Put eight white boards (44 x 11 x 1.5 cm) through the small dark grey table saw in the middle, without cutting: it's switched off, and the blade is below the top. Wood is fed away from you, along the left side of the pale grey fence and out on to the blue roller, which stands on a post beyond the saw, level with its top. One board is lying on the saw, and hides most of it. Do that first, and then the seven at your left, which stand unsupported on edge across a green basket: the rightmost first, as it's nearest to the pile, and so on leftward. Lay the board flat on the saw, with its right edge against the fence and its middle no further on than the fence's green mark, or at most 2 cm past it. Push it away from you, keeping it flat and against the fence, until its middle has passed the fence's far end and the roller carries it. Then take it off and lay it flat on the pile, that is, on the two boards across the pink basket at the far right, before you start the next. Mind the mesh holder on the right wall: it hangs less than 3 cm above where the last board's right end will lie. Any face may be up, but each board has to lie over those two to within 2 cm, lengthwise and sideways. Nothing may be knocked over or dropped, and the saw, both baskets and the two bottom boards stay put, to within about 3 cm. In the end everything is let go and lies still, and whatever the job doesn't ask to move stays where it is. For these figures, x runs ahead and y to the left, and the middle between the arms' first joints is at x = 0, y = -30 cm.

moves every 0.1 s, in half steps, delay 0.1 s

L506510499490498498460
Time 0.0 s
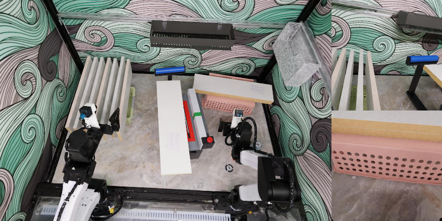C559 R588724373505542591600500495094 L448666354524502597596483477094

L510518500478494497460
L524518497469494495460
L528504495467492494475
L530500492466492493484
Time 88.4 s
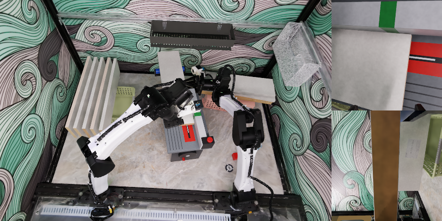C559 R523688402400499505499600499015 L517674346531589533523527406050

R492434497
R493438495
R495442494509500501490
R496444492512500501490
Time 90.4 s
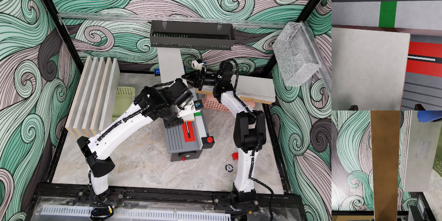C559 R522677401400498505498600501015 L517674346531589533523527406050

R500516503
R500518503
R504518525497518500490 L488502511501494498483
R507518546497534500490 L478504521501486496483
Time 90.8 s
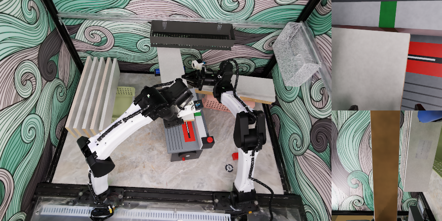C559 R522677401400498505498600501015 L517674346531589533523527406046

R513512562499550502490 L462508530499480494490
R518502571503560502490 L448504537500474490500
R526488567508564503490 L435496540500468486500
R533468557515564503490 L433490541501466484500
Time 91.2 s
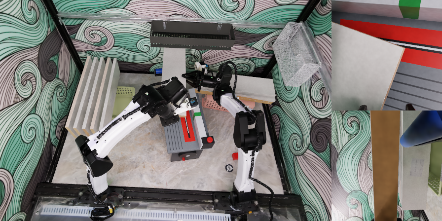C559 R524684409403500525499600495015 L511678351527590533530525408034

R540444540521562505490 L431492542500464483500
R548428529524560504490 L430500544500462483500
R542428517524548504490 L449500531500472486500
R547424513524546504490 L451500529500472486500
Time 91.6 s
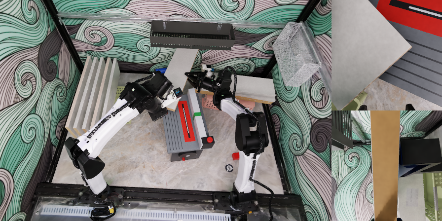C559 R529687415414502551499600494015 L499680359523590537548523415034

R552420509524546504490 L447498534500470486500
R547418503524540504490 L451498529500472486500
R554414506525542506490 L440500536500468486500
R563412507525544506490 L439500535500468486500
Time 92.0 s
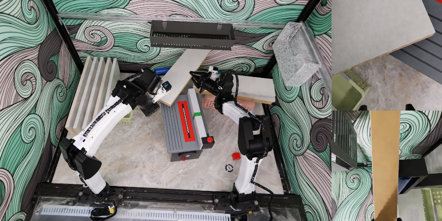C559 R535686417426503567499600494015 L490682365520590539560520423034

R564412506525542506490 L443500533500470486500
R571404506528542505490 L439500535500468486500
R582404508530542506490 L439502535500466486500
R588404507530540506490 L441502532499468487500
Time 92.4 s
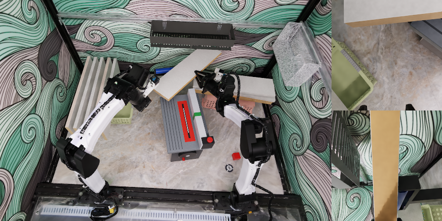C559 R542686418439505579499600493015 L480684372517590541573517433034

R600406504530542506490 L436504536499466487500
R603404499531544507490 L435510537499466487500
R597400494534540507490 L440514536498468489500
R598404485535540505490 L442520538495468489500
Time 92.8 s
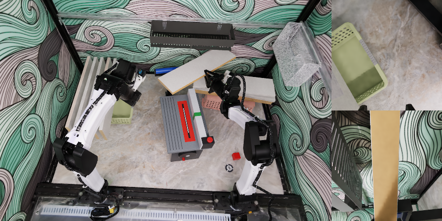C559 R556687420456506589498600492015 L468684378513589543584514447034

R600406479537538504490 L445524540495468489500
R600406472537538504490 L443524543495468489500
R599408467539538503490 L443516543498468489500
R596414460540540501490 L443510543501468488500
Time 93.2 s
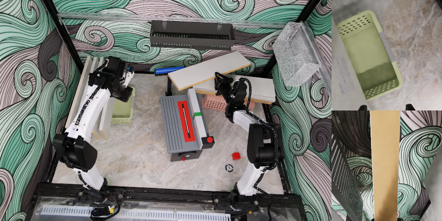C559 R570690419473507596496600492015 L458688384508591541592510461034

R595418454542538500490 L445504544501468488500
R568410465542528500490 L464500534502478490500
R566414465543528498490 L465502532501478491500
R564416461544530496490 L462506530501478491500
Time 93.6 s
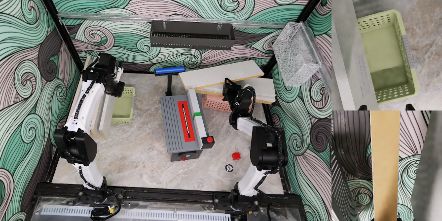C559 R582694414489507599496600492015 L449690390505591541597507475034

R570428452542534495490 L451506539501474491500
R571446457537538496490 L443510540499470492500
R568458465532542496490 L444510542500470493500
R558462472532542496490 L453510533499474492500
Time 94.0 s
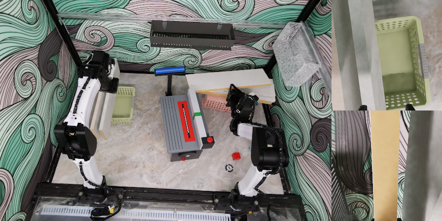C559 R591700408503507600496600494015 L441692396502591541599504487034

R544474482528540495490 L469506517499482494500
R534488490523536494490 L485500507499488494500
R521500495521532495490 L498498499501494496500
R513496495518526495490
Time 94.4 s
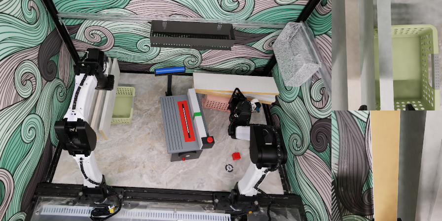C559 R597705406521505598497600495015 L436693400500591541600502495034

R512486496521522495490
R513480495519520497490
R514484498518518498490
R511486498516516499490
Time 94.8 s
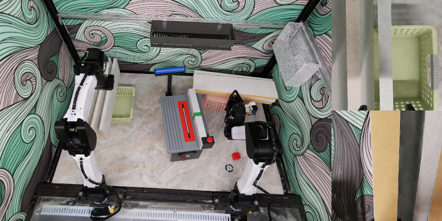C559 R597709406528504596499600496015 L436693400500591541600502496034

R511490498513514499490
R512494501510514500490
R512500501508514499490
R510502502507512500490
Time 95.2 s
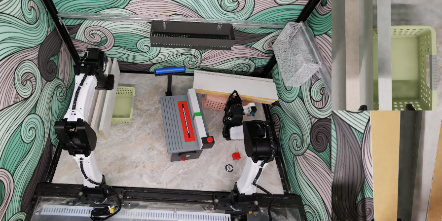C559 R597709405532502595499600498015 L436693400501591541600501496034

R510500502506510499533
R512500501506510499533 L498496499
R512502501503508500525 L498496499
R508524499494506498500 L498496499
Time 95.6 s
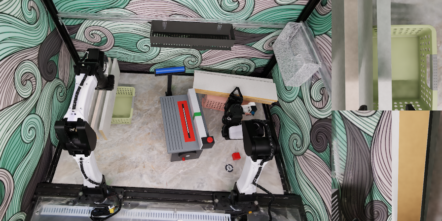C559 R597706406534496594499600504047 L436694400501591541600501496034

R506526499494506498500 L498494499
R506526499494506498500 L498494499
R507524500494504498500 L500494500
R506524499491504499500 L500494500
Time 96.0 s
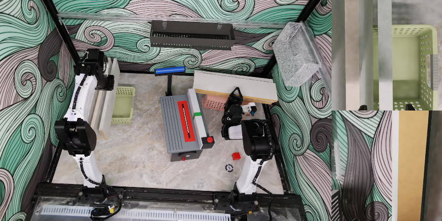C559 R598706406536495593499600505047 L436694400501591540600501497034

R503524500491502499500 L500494500
R500524500491500499500 L500496500
R500522500491500499500
R499520502491498499500
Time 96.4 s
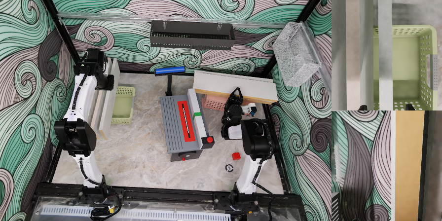C559 R598707406537496593499600505047 L436693399501591541600501497034

R497516500493498500500
R497514500494498498500
R497510500
R497508500
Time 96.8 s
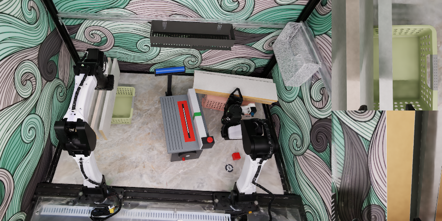C559 R598708406537497593499600503047 L436693399501591541600501497034

R497506500
R497504500
hold
hold
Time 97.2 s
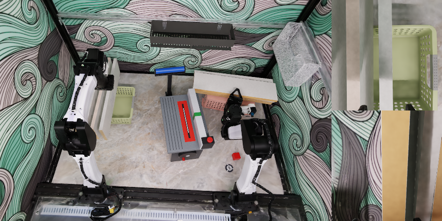C559 R598709406537498593500600502047 L436693399501591541600501497034

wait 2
R494504481499498502500
R490508466497496500500
R487510449
R482490446504496501500
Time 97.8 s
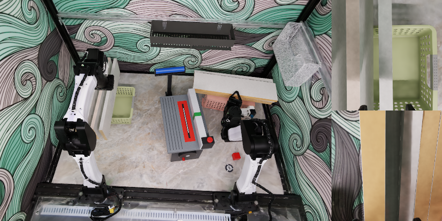C559 R598713403537502593500600497047 L436693399501591541600501497034

R483476461509498501462
R489476478509500501462
R497470491512500501481
R500466493512502501500
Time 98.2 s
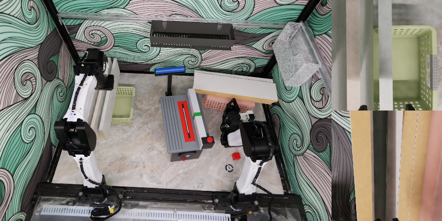C559 R596715398535504594500600496010 L436693400501591541600501497033

R500470493512502501500
R500472493509502501500
R502478501509502501500 L500510500
R503486509507502500500 L499518502
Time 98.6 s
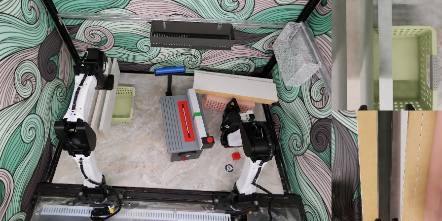C559 R595713398534502594500600498010 L436693400501591541600501497033

R507492522 L499528502
R507496532 L498538499
R510502538 L500540500
R509514536 L499536502
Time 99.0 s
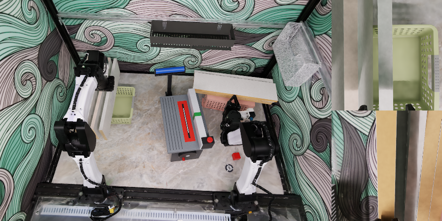C559 R595710400534497594500600503010 L436696399501591541600501497033

R509520536494500501500 L499530504
R513522538493500500500 L499530502
R514522539493500500500 L499528502
R513524538493500500500 L500528500
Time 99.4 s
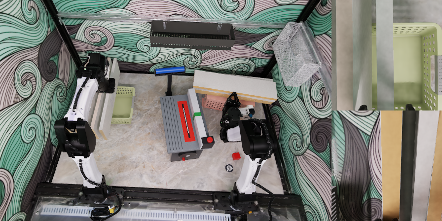C559 R596709404535496594500600505010 L436700400501591541600501497033

R510524531493500500500 L499524502
R508526527490500500500 L500522500
R505526511490500500500 L498520499
R504526498490500500500 L500518497
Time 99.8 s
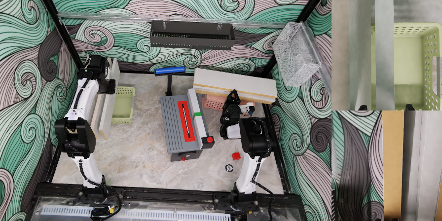C559 R596709407535496593500600505010 L436702400501591542600501497033

R494514474491488499500 L500516497
R485506455491480499500 L498514496
R483488454496478499500 L499514494
R480464469503476500520 L499514494
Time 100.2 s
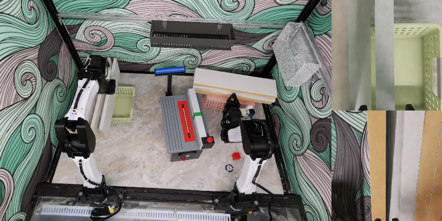C559 R595711402531500595500600500010 L436702401501591542600501497033

R480464479503478500520 L499514494
R483476483498480499511 L501512496
R485484487496482499500 L500508497
R488494489493484500500 L500504500
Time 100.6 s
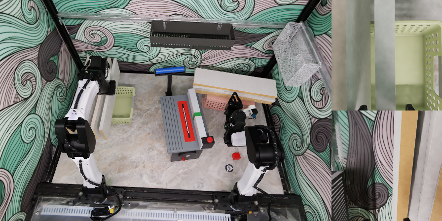C559 R593704398522497598500600504029 L436703400501591541600501497033

R490500490493486500500
R492504490493488500500
R492502490493488500500
R494500491493490500500
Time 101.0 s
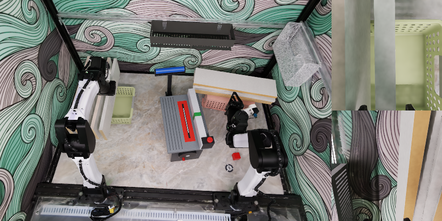C559 R591702397516497599500600503029 L436704400501591541600501497033

R496500495494492501500
R497506498494494501500
R501514498493496500500
R503516500493498500500
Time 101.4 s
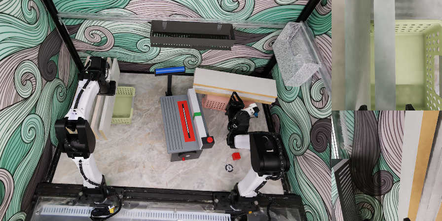C559 R590700396512497599499600503029 L436704400501591541600501497033

R503512500
R503510500
R503508500
R503504500
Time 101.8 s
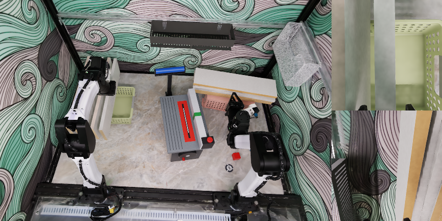C559 R590701396512499599499600501029 L436704400501591541600501497033

hold
hold
hold
L500500500500500500467
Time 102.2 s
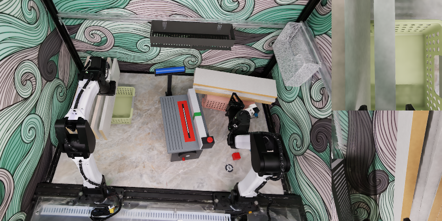C559 R590702396511500599499600500029 L436704400501591541600501497033

L500500500500500500467
L500500500500500500486
L500500500500500500486
L500500500500500500486
L502474501
L503448500
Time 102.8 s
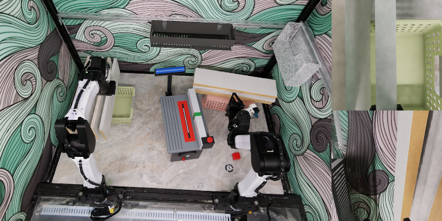C559 R590702396511500599499600500029 L436704400501591541600501497015

L507418500
L513396506507500500490
L512416511510500500490
L507452507507498500490
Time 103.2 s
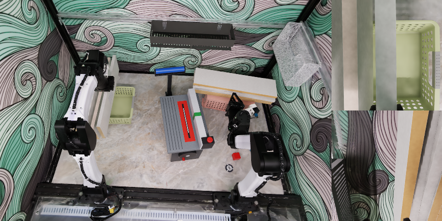C559 R590702396511500599499600500029 L436693399501592540600501497015

L506486502
L507498505
L506492512
L506486519509498501490
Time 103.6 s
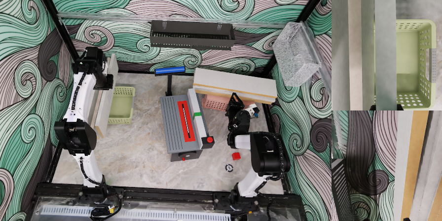C559 R590702396511500599499600500029 L436691397501593538600501497015

L506486519510498500490
L503484519510498500490
L499486516510498500490
L496488512507500500490
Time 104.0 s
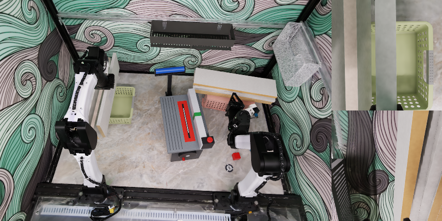C559 R590702396511500599499600500029 L437691398501592539600500497015

L497492508
L498494503
L497498500
hold
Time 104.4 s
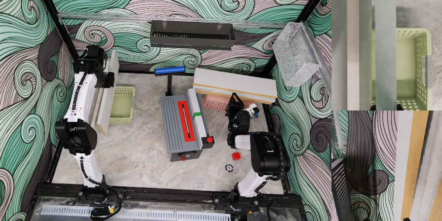C559 R590702396511500599499600500029 L437689400501591542600500497015

L498504499
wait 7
L516494484499500487490
L531484470499500473490
L546472452499498460490
L557452435503498451490
L561428426507496444490
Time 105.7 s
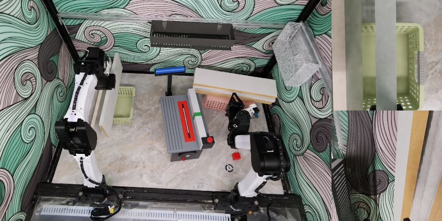C559 R590702396511500599499600500029 L441691397509592539600492497015

L565416421510494441490
L554428440508496450490
L560438442507496449490
L564444440503498446490
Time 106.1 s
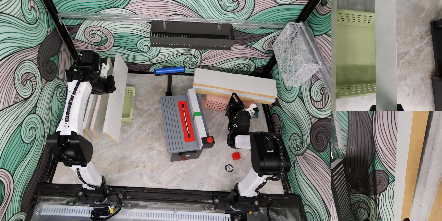C559 R590702396511500599499600500029 L447682388526587542596471499015

L560452442501498450490
L565440438503498446490
L572432435507498444490
L570436439508500447490
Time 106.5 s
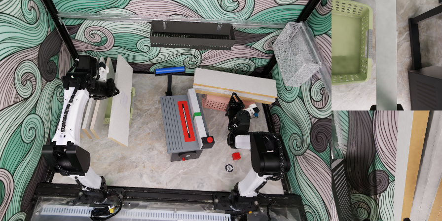C559 R590702396511500599499600500029 L453679380540581543589455502015

L576432436507500444490
L584430439508502442490
L582436445507504444490
L586434443508504442490
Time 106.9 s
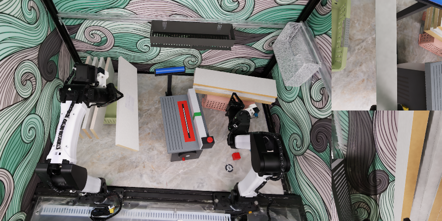C559 R590702396511500599499600500029 L460673371551572547580440505015

L588432444510504441490
L582434450509504445490
L586430450513504443490
L588428454514502441490
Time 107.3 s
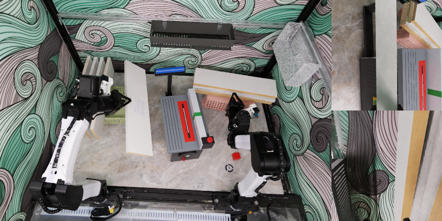C559 R590702396511500599499600500029 L469669363562560550567426506015

L579432460515502447490
L582430462516502445490
L582428470519498445490
L572434477520498450490
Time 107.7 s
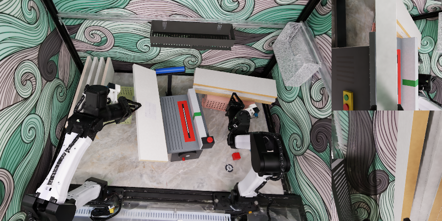C559 R590702396511500599499600500029 L481667355572547551552414505015

L574436478520496450490
L575434484523494450490
L560432491524492456490
L565436491523496457490
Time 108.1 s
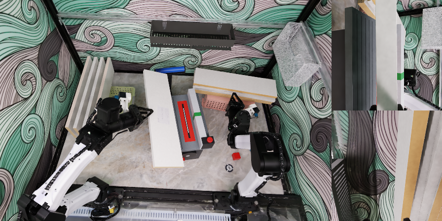C559 R590702396511500599499600500029 L493669350578536551539408505015

L567438495523494457490
L552436502523494460490
L557452506521496466490
L561466513518498471490
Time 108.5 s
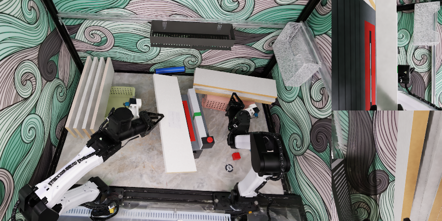C559 R590702396511500599499600500029 L503671347581529551531405503015

L547462516518496474490
L544468514517498475490
L540466509517498475490
L539480507515500479490
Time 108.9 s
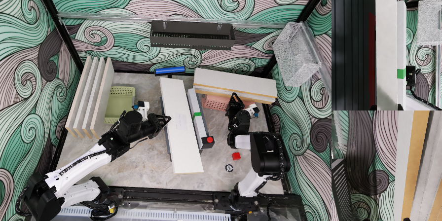C559 R590702396511500599499600500029 L510678348581529552532405504015

L534498507509500487490
L519512504500500503519
L519532501495500518519
L518544498490500535519
